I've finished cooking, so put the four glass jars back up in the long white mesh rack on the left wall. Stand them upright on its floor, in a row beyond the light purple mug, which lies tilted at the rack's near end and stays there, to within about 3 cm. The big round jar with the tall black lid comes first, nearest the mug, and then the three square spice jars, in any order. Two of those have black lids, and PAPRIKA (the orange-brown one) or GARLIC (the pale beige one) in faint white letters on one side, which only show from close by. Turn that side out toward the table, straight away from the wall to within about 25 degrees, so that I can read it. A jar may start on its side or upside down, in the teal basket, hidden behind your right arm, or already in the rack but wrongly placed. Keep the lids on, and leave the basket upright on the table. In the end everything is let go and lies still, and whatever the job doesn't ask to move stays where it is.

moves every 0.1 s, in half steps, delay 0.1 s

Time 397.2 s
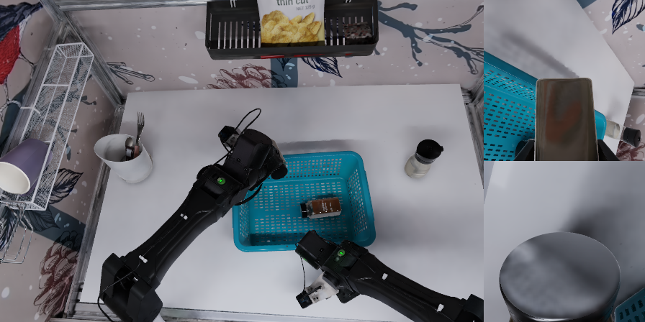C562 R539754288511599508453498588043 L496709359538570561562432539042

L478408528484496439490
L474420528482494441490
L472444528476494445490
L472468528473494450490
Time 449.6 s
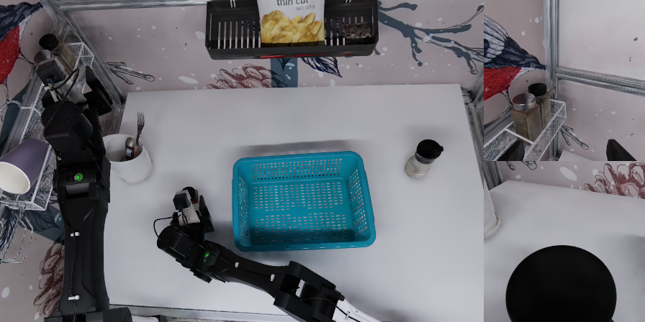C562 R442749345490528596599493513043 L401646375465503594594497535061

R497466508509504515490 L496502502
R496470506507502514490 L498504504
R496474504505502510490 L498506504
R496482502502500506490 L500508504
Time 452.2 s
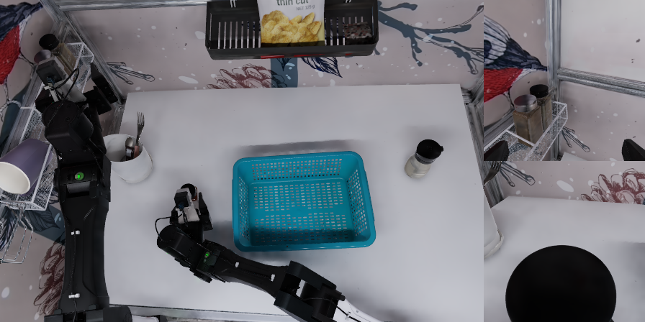C562 R441745346490523597599499511043 L401647375465503594594497535086

R500548500 L518512467498514502500
R502562500 L521506454500518502500
R504570498498500494490 L522504446502518502500
R506578498495500490490 L518506445504518504500
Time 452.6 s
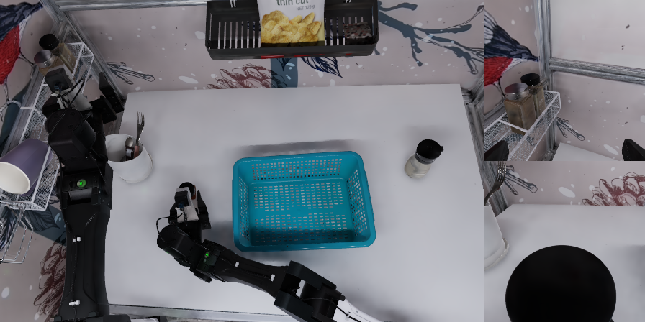C562 R441742346489520597599505511043 L405652372472507596596499528086

R508580495495500488490 L518512447504518504500
R508582495495500488490 L519516451504520504500
R508582495495500488531 L519514453504520504500
R508582495495500488531 L521514452504520504500
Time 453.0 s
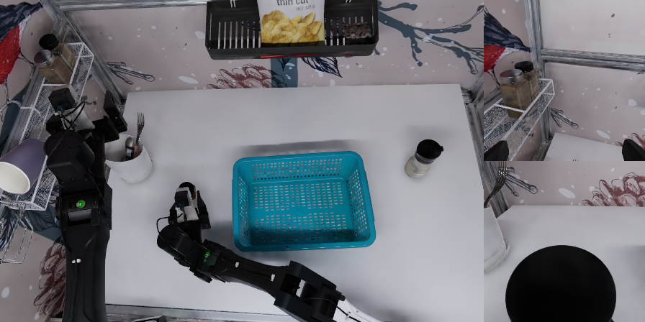C562 R440742346489520597599505511045 L407657365480509598598500520086

R508582495495500488527 L521514454504520504500
R510586495493500484500 L521516454504520504500
R512588495493500484500 L519520457504518504500
R512582495493500484500 L521522458504518504500
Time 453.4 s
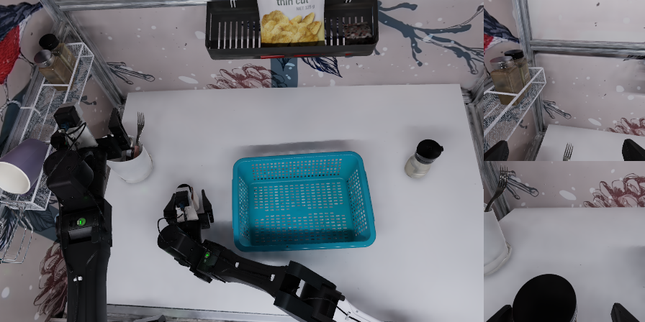C562 R440744346488520597599505511072 L409663358489511599599501511086

R510562495495500486500 L521524460506518504500
R504528500498500494500 L519522461506520504500
R505490492500502498500 L519524461506520504500
R509470483500504500500 L520522463506520504500
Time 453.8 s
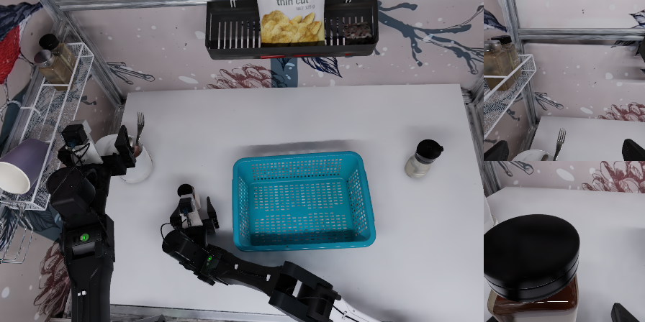C562 R442754346490523597599499511072 L412669354496512599600501504086

R512452465 L524524462504520504500
R510424447500504500500 L522526464504520504500
R510386447500504502500 L522528464504518504500
R509356455500504506500 L520530467504518504500
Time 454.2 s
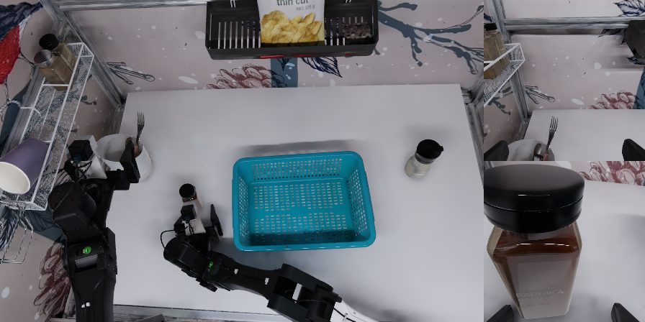C562 R444757339492527596599493511072 L414677348505514599600501495086

R521344485498506506515 L520530469504518504500
R537352508496508502515 L518526471506518504500
R537384516496508498508 L516516475506516504500
R542390521496508498500 L516514477506514504500
